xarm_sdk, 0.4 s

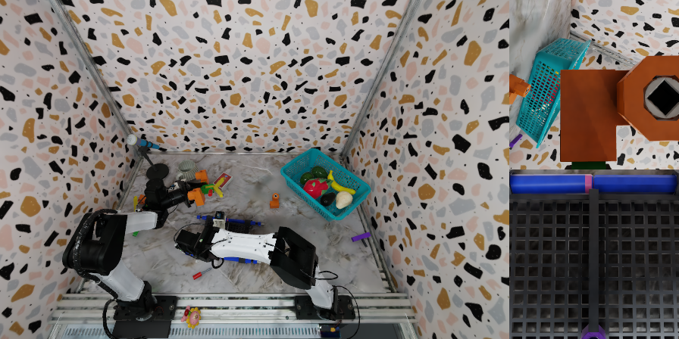R 205 62 85, 50 -6 -86, -11 -99 1, 29. L 402 145 172, 57 -81 -14, 42 14 90, 16. Camera -114 -55 889, 64 -1 -76, 0 -100 1
right.set_servo_cartesian([204.5, 62.0, 85.5, 179.4, -30.4, -6.0])
right.set_gripper_position(235)
left.set_servo_cartesian([402.0, 145.0, 171.5, 98.7, 25.1, 38.6])
left.set_gripper_position(129)

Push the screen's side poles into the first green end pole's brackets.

right.set_servo_cartesian([211.1, 63.1, 67.6, 179.9, -30.2, -6.5])
right.set_gripper_position(240)
left.set_servo_cartesian([401.9, 145.0, 171.3, 98.7, 25.1, 38.6])
left.set_gripper_position(0)
